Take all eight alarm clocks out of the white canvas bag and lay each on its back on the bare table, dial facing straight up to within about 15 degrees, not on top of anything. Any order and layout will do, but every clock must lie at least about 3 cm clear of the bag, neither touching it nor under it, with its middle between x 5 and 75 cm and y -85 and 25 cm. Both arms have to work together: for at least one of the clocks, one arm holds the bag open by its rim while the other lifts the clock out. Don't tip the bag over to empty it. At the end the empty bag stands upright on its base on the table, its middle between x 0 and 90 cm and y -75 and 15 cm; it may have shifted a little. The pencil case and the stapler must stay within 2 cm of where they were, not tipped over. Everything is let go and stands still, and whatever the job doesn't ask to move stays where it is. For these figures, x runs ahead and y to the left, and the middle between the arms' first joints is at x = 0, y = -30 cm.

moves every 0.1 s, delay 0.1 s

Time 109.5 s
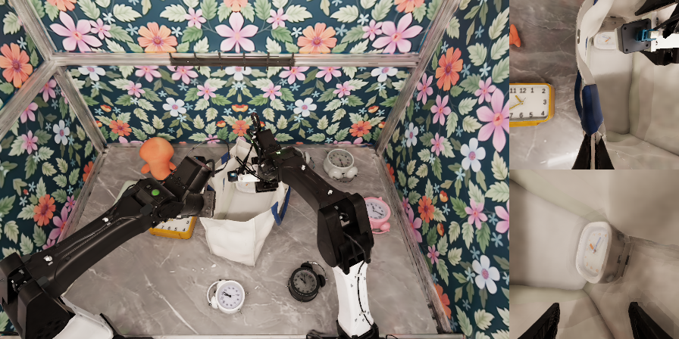C550 R503696400479585548484449584065 L467674361521581555597486482003

R497491507504501503500
R498494504502501502500
R500497502
R500498501
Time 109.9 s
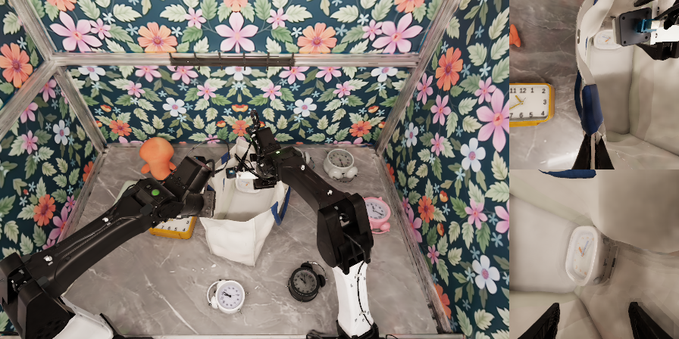C550 R502694401478583551485446583065 L467674361521581555597486482003

hold
hold
hold
hold
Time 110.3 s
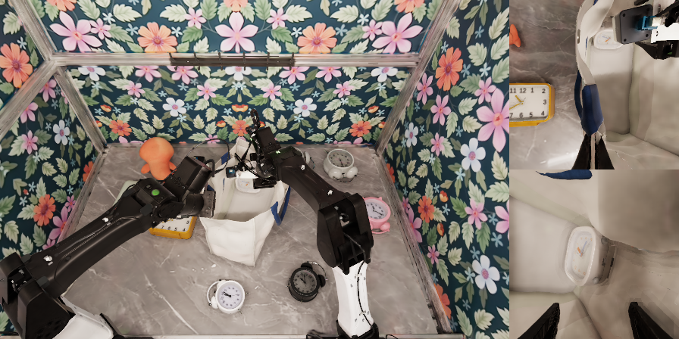C550 R502694402478583551486445583065 L467674361521581555597486482003

R497511503
R494522506
R493533508
R494543509
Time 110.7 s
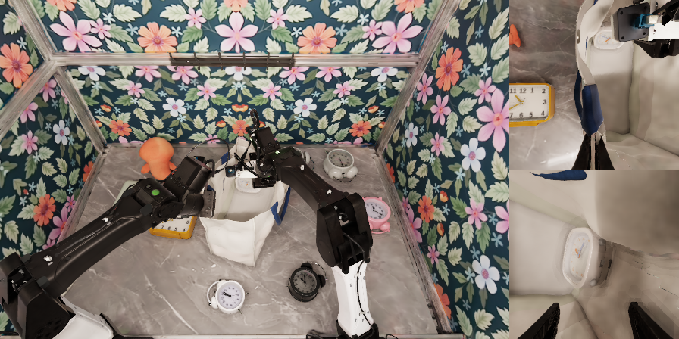C550 R501695403477582552487444582065 L467674361521581555597486482003

R496545507
R498544506
R499532503
R501522500
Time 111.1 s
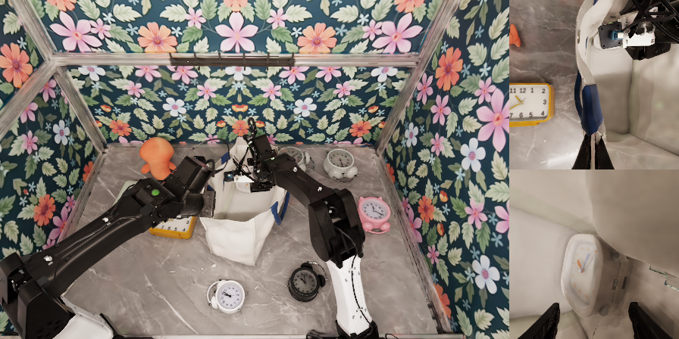C550 R499706406477582552487445582065 L467674361521581555597486482003

R502514498
R503513497
R503513496
R503513496
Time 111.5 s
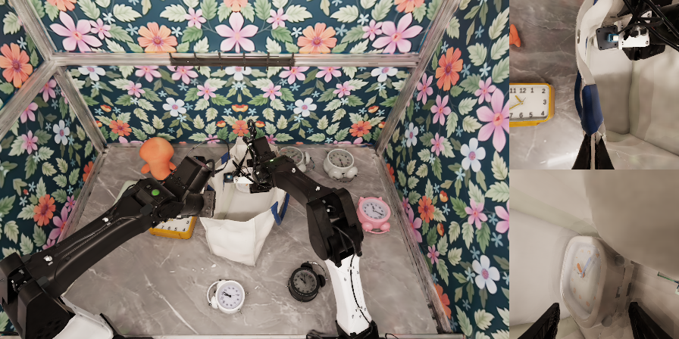C550 R499707407477582553487444582065 L467674361521581555597486482003

R503511496
R503508497
R502506498
R501505498
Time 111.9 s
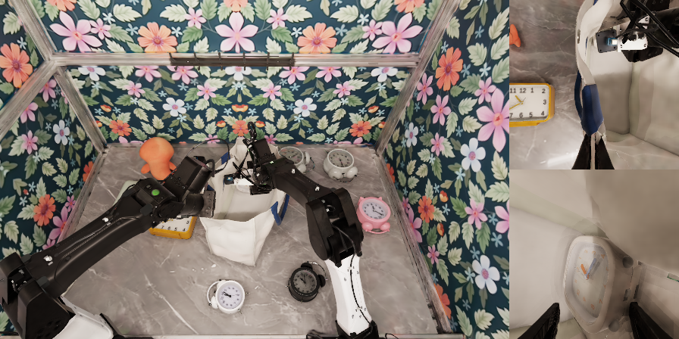C550 R499708406477582552487444582065 L467674361521581555597486482003

R501505498
R501505498
R502505498
R501505498
R501505498
R501504497
R501504497
R501504498
R501504498
R501504498
R501499496
R501493495
R504494496
R506495498
R505500499
R503504499
R503503499
R504504498
R503504498
R503504498
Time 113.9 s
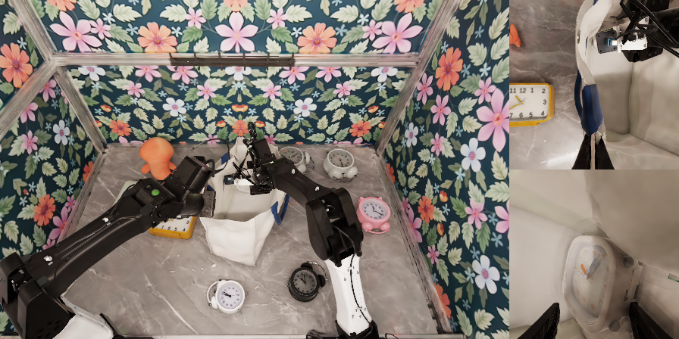C550 R499708406477582552486444582065 L467674361521581555597486482003

R503504498
R503504498
R503504498
R503504498
R503498496
R503492494
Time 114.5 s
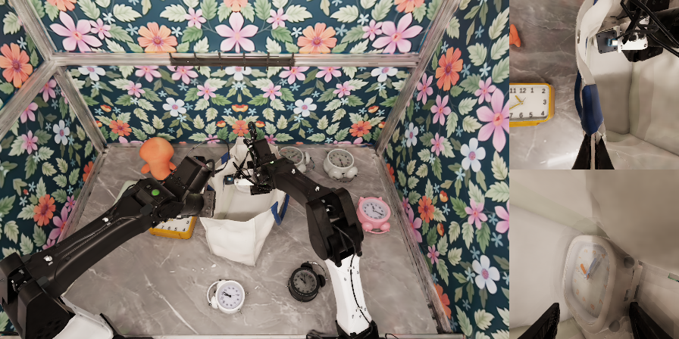C550 R499708407477582552486444582065 L467674361521581555597486482003

R502487493
R502481492
R505479492
R507477493
R505481496
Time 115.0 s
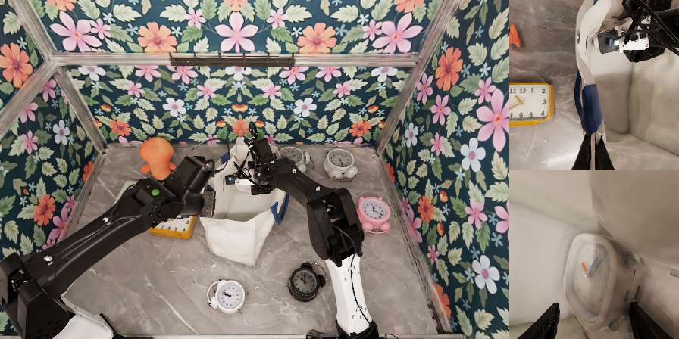C550 R500708406478583551486445582065 L467674361521581555597486482003

R501484498
R497488500
R496492501503499501500
R495497502503499501500
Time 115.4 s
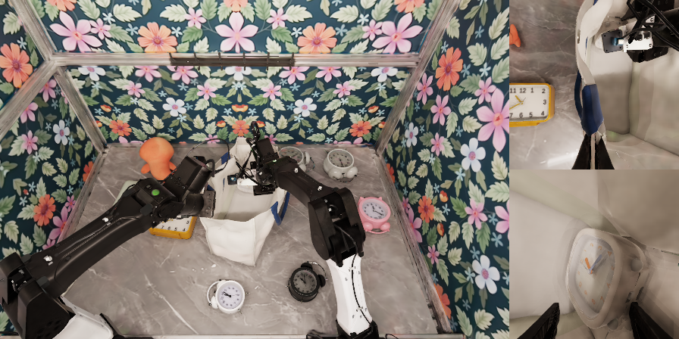C550 R502708406479584550486447583065 L467674361521581555597486482003

R495503502
R496502502
R496502501
R497502500
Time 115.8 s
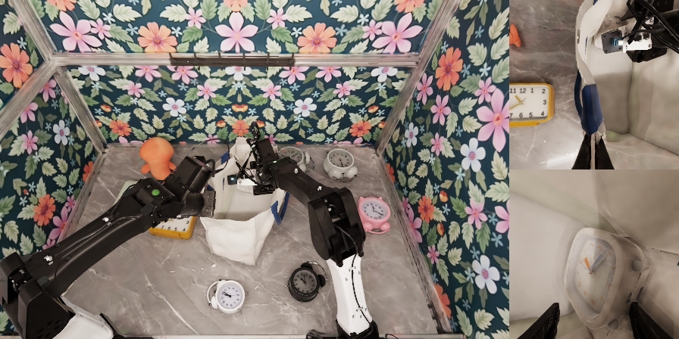C550 R502709406478583551486445582065 L467674361521581555598486483003

R497502500
R497502500
R497501499
R497501499
R497501499
R497496499
R497490498
R498484497
R498477497
R497478497
R496478498
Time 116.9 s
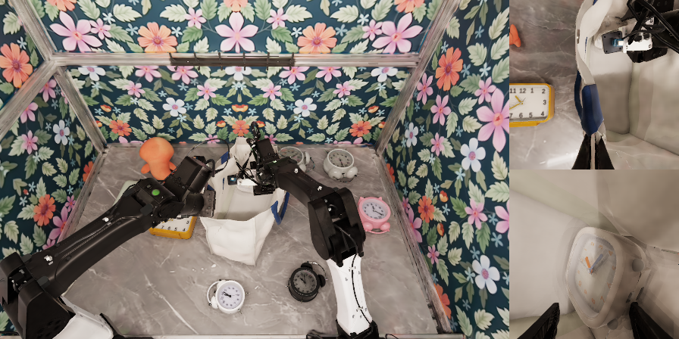C550 R502708406479584550485446583065 L467674361521581555598486483003

R496478500
R496478500502499502500
R495478500503499502500
R495479501503499502500
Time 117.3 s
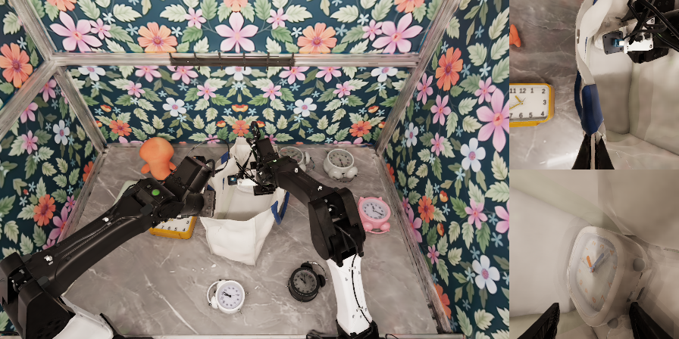C550 R502708405479584550485447584065 L467674361521581555598486483003

R495479502503499502500
R496480503504500502500
R496481504504500503500
R496481506505500503500
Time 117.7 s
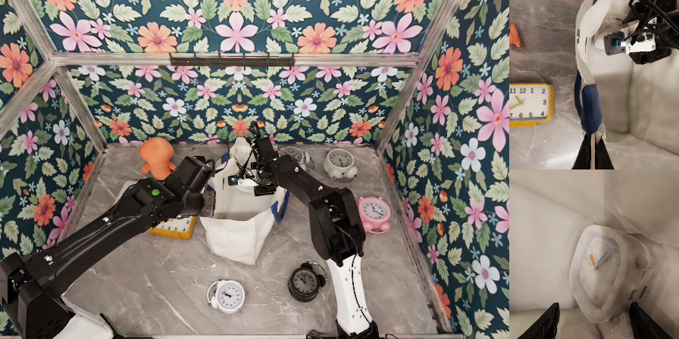C550 R503708404480586547484450585065 L467674361521581555598486483003

R496482507506500503500
R496483507506500503500
R496487507505500502500
R497493506504500502500
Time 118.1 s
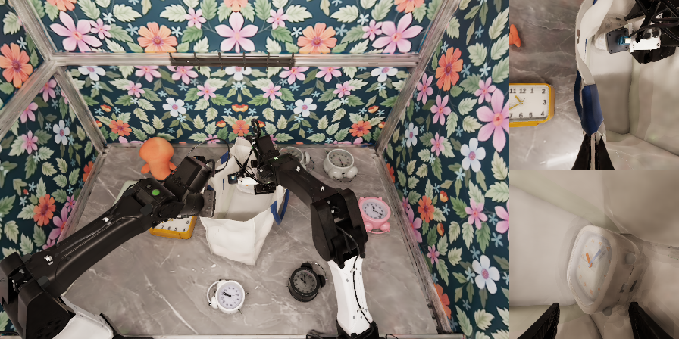C550 R502705404479585549485448584065 L467674361521581555598486483003

R498498506
R498499505
R499500503
R499501502
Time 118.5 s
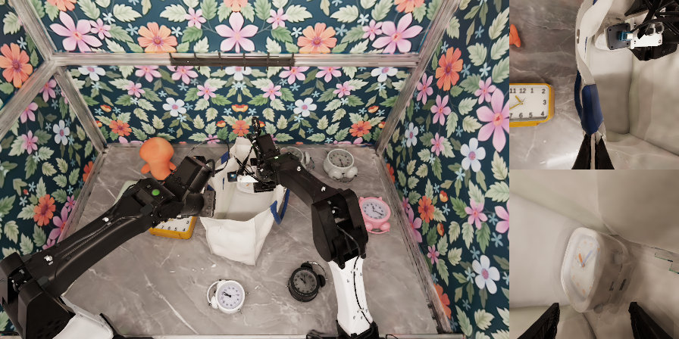C550 R502703405478583551486446583065 L467674361521581555598486483003

R500502501
R501503500
R501503499
R501503499
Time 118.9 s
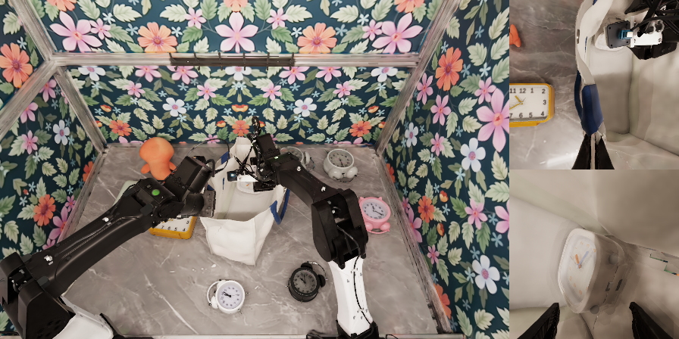C550 R501703406477582552486445582065 L467674361521581555597486483003

R501503499
R501503499
R501503499
R503503496499502500500
R506503494498503502500
R508504492498505503500
R509503490497506504500
R506502493498505505500
R505503496498505505500
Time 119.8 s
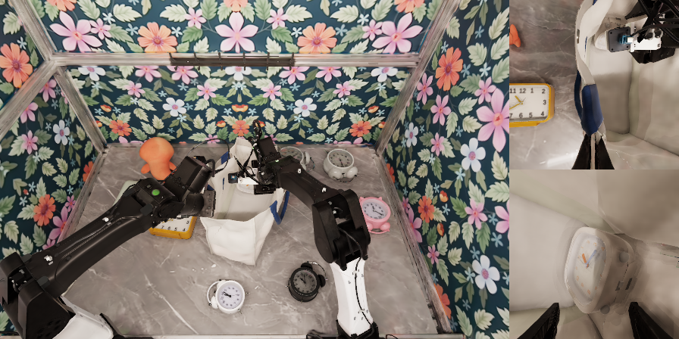C550 R502705404477583551490445583065 L467674361521581555597486482003

R503506498498503504500
R501508498498502502500
R500510498
R500512498
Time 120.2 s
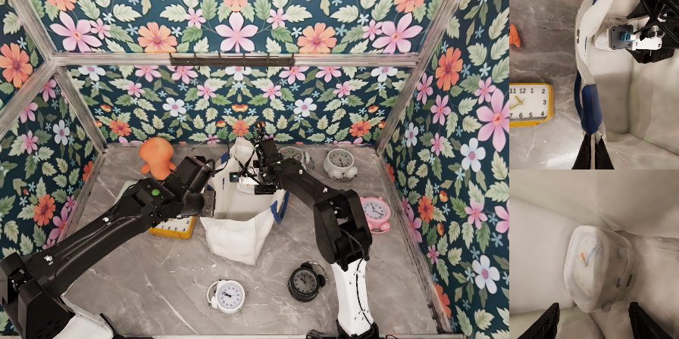C550 R503705404476582552494445583065 L467674361521581555597486482003

R500514499
R499517499
R500517498497500500500
R500517498497500500500
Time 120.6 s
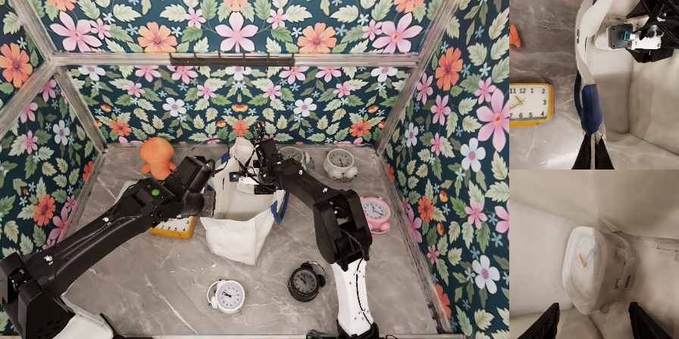C550 R503705405476581553494444583065 L467674361521581555597486482003

R500517497496500500500
R500517497496500500500
R500517497496500500500
R501517497496501500500
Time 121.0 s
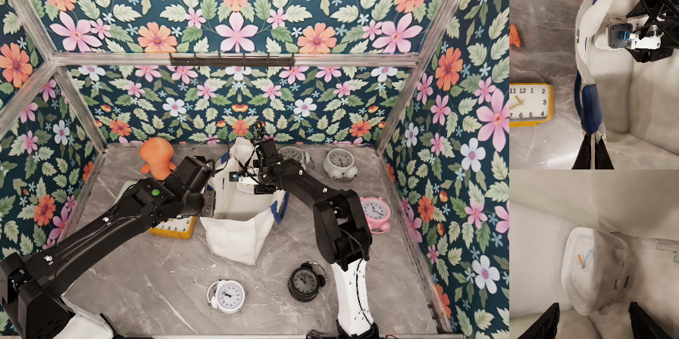C550 R502705405475581554494444582065 L467674361521581555597486482003

R501517497496501499500
R502515496496501499500
R502511496497500499500
R502505497
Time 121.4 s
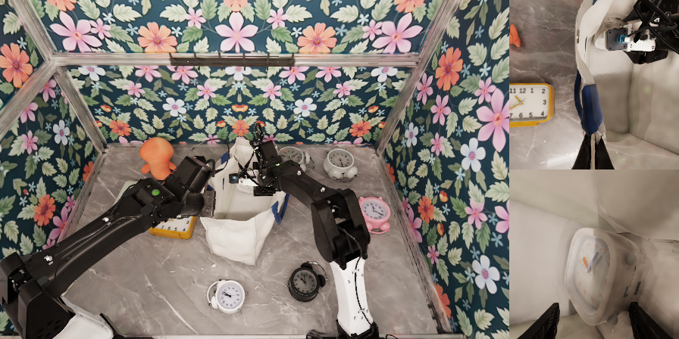C550 R502709405476582552495445584065 L467674361521581555597486482003

R501502497
R501502497
R501502497
R501502497
R501502497
R501502498
R501502498
R501502498
R501502498
R501502498
R501502498
R501502498
R501502498
R501502498499500499460
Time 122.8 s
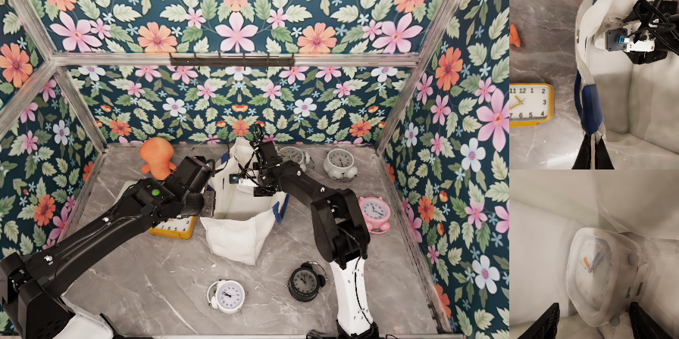C550 R502709405475582552495445584065 L467674361521581555597486482003

R501501498499500500460
R501505494497500499460
R501509491496500498472
R501509491496500498474
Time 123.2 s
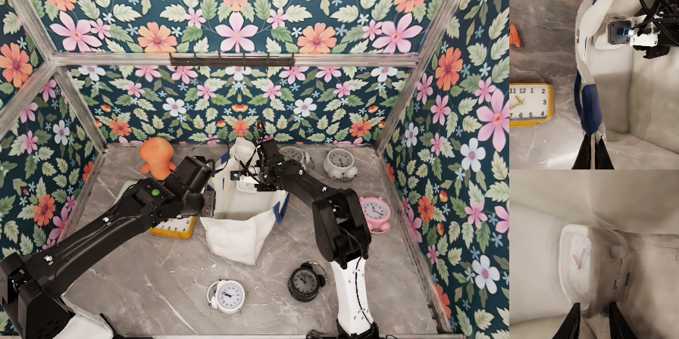C550 R503707407475580555497443582026 L467674361521581555597486482003

R501508492496499498474
R501509492496499498474
R501509492496500498490
R502500489496500498490
R503490487496499498490
R505478481494501499490
R506467477493502499490
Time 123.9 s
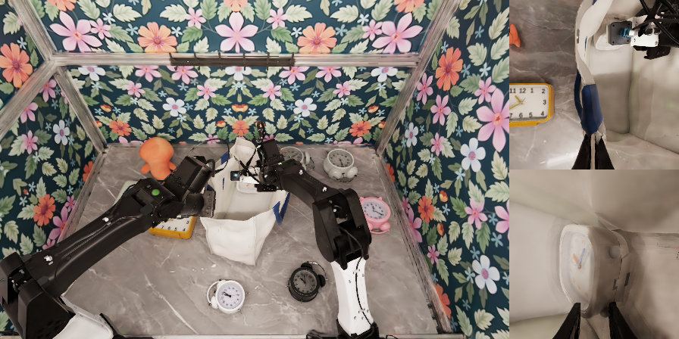C550 R503706406475581553496444583026 L467674361521581555597486482003

R507453474493505501490
R505439475495506504490
R503422477498508507490
R500407481501510510490
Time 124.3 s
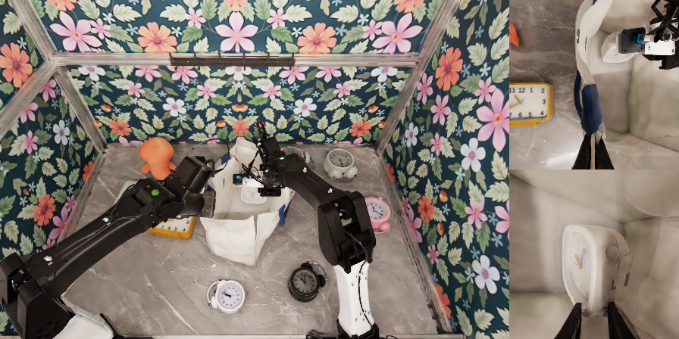C550 R508704395480590539498460592024 L467674361522581555597486482003

R498395484503512514490
R498393482503514517490
R503397478501516520490
R508403474500517521490
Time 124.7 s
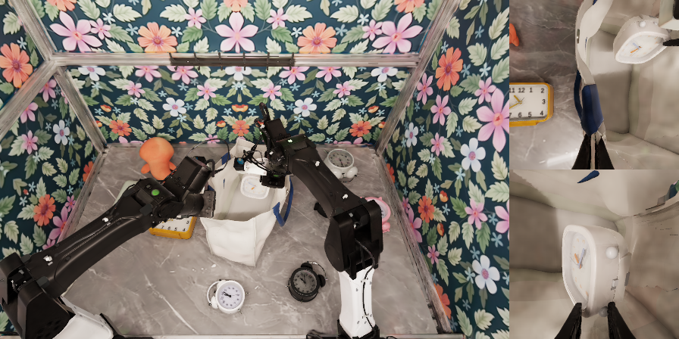C550 R509683388478591534511468594024 L467674361522581555597486482003

R512412473500517522490
R516418475500517522490
R510436484503512517490
R502451494507507513490
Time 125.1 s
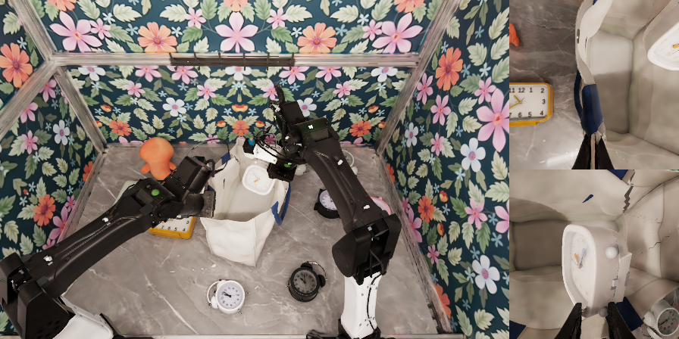C550 R514663379469590529533481593024 L467674361522581555597486482003

R496463500509503509490
R494467505511501507490
R494467508513501507490
R494466510514500507490
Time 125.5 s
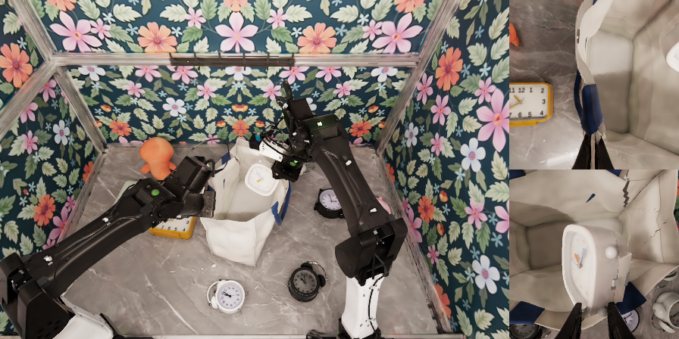C550 R515662377468591527536486592024 L467674361522581555597486482003

R494467510514500506490
R495471510513500505490
R496481509509500504490
R497493507505500502490
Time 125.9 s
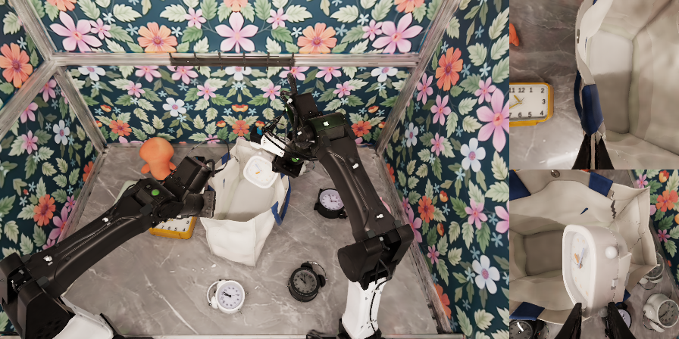C550 R515655377464586535537479590024 L467674361522581555597486482003

R497501505
R499504503
R499505501
R500506500
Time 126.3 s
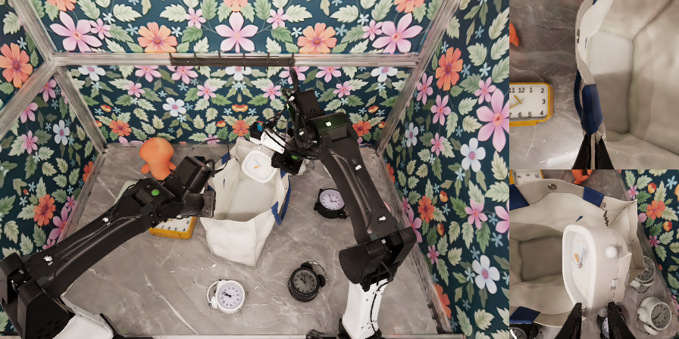C550 R514652379462584539538476589024 L467674361522581555597486482003

R500506500
R500506500
R500506500
R500506500
R500505500
R500504500
R501504500
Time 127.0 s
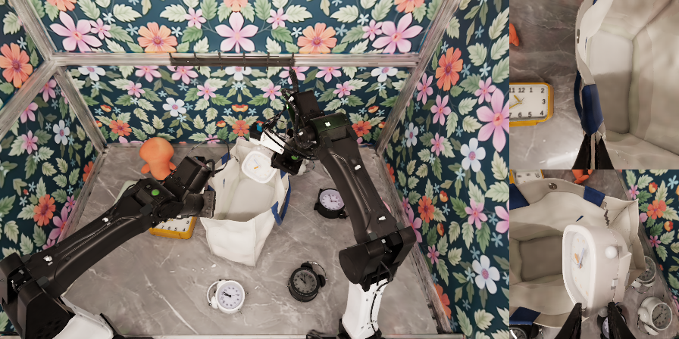C550 R514653379462584538537476590024 L467674361522581555597486482003

R501503501
R501503501
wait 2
R508490494498504504490
R516480487495508509490
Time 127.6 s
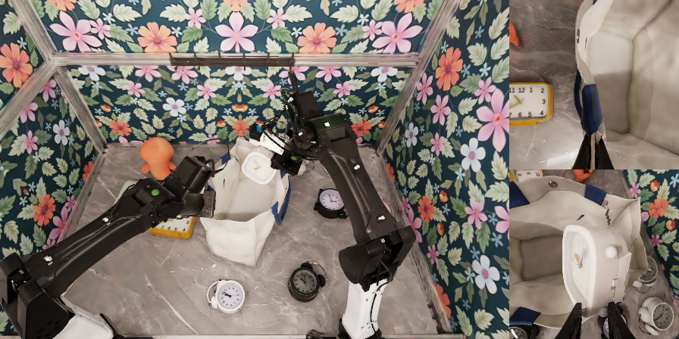C550 R514654379462585538537477590024 L467674361522581555597486482003

R533466474491515518490
R547451462489521526490
R558449451487526532490 L500500500500500500514
R558457443485527535490 L500499500
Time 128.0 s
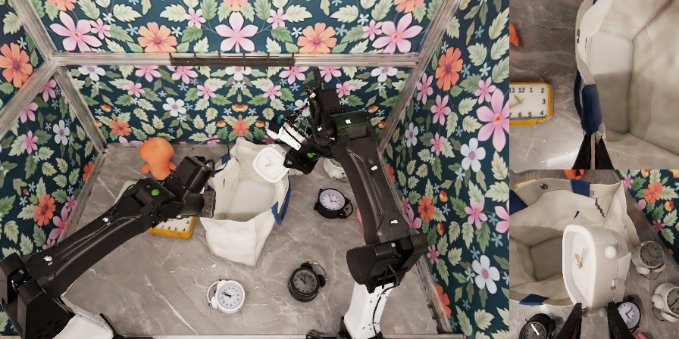C550 R525648376457582537555491583024 L467674361522581555597486482004

R552486442481526535490
R547508447478525535490 L502498503501500499493
R538533455476524534490 L503496504
R531543462477523534490 L503496503502500499504
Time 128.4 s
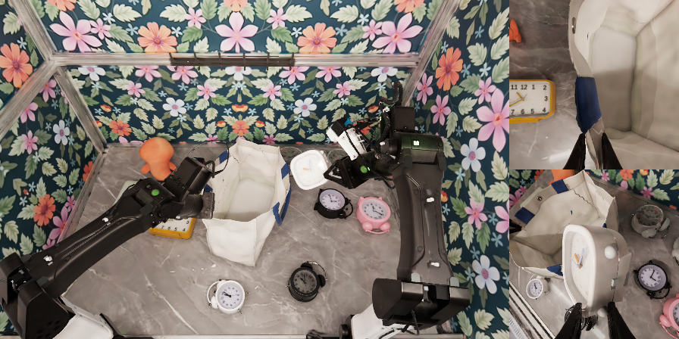C550 R550648359446575539579530553024 L466675360520582553598487482008

R517553470480522532490 L504496503502500498514
R508556478483521530490 L503497503502500498510
R499560486485520527490 L503496504502500498511
R496560493486520524490 L503496503501500499509
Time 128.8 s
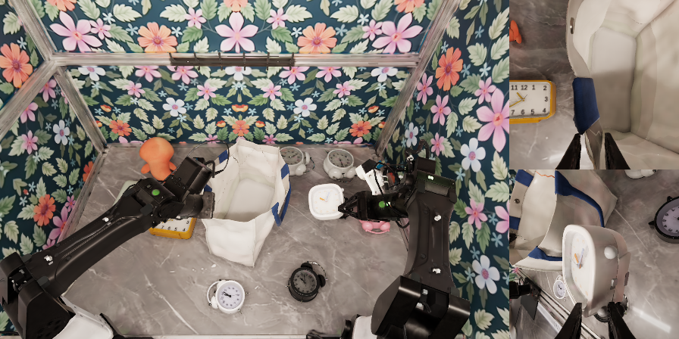C550 R557670350437570534577560522024 L466675360520582554598487483023

R495562498487520522490 L502497502501501499505
R497563501488521521490 L502498501
R497562504488521520490 L501490501
R498562507488520520490 L502484500
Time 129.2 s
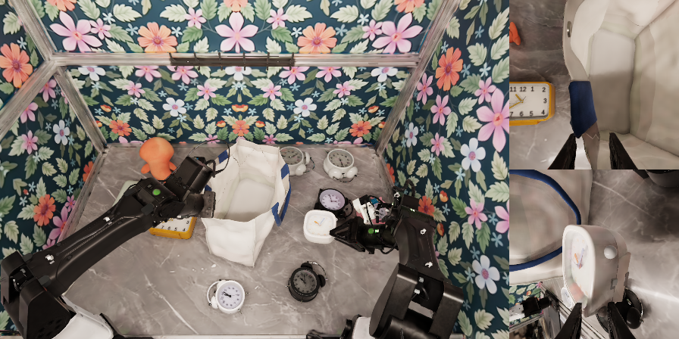C550 R555695345430564533565575491024 L467675361521581554598487482029

R499550510493515516490 L501475499
R501538511498511512490 L499473497
R502522512503507507490 L495472492497500502500
R502515510505504505490 L491471487496500503500
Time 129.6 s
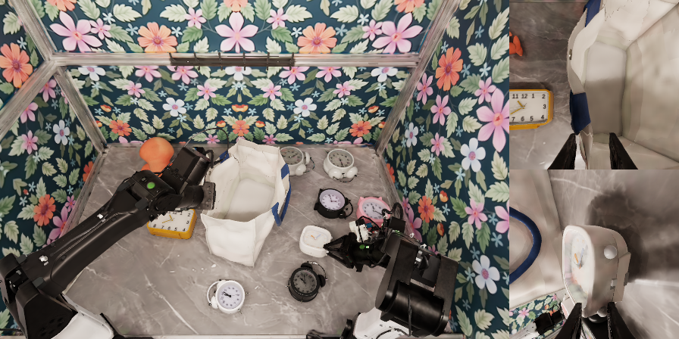C550 R555714345427559535552581471024 L468665362523578558597484482029

R502511505503502502490 L482472474495500503507
R501509500 L473474463495500504507
R502507496498501500507 L461482446495500504511
R501506493497501500500 L452482433496501503508
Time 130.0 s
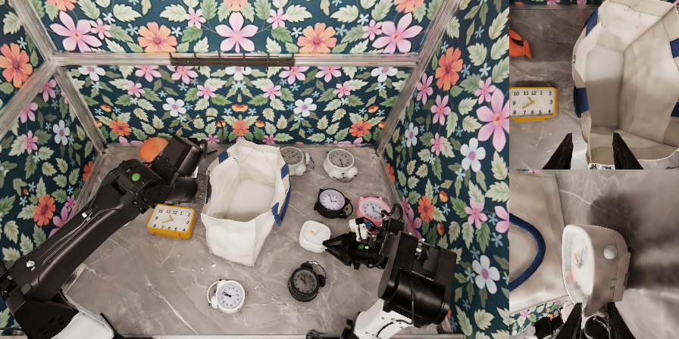C550 R555716349426554540549584477024 L465656358523579557597485482037

R504503490496501501514 L452487433498500502514
R507501488496501501513 L456497440497499503510
R511497486496501501517 L472507463496499504512
R513492485497500501509 L484513481495499505507
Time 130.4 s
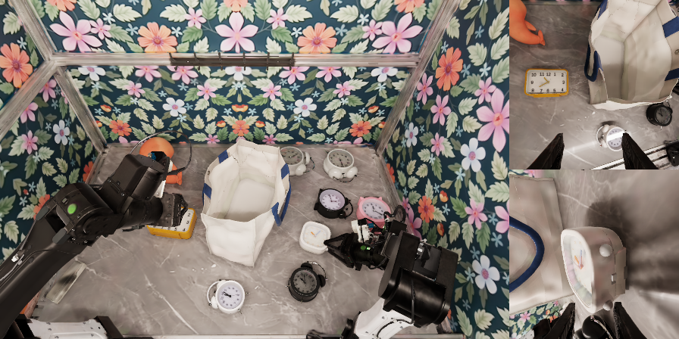C550 R557717348427555541548584475040 L452648339525578558597484481056

R513482486498499500505 L492513492495499504500
R512474485498498500500 L494511494496499503500
R505462486498497501500 L495509495496499503500
R500452488498497501500 L495509495496499503500
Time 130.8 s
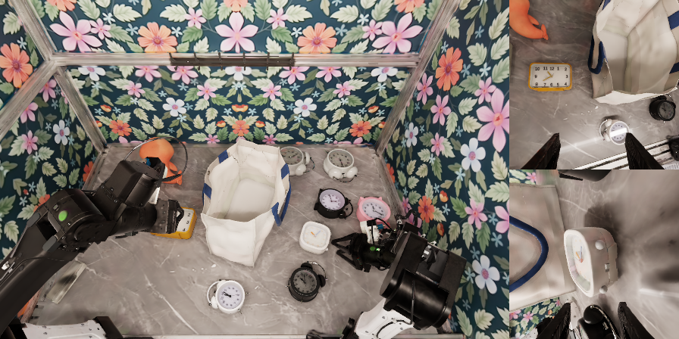C550 R562713347428555542548583474044 L451649338524579557597485481059

R496447488498497501500 L496507495497499502500
R494447488497498502500 L497505497
R493464487495499503500 L498502498
R493480487495499503500
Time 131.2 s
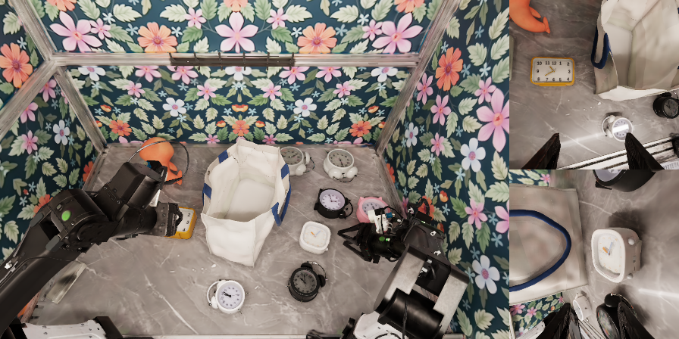C550 R564698347428555542550583477044 L450651337521581554597486482059

R493492487495499503500
R495494490496499502500
R497494492
R497494493
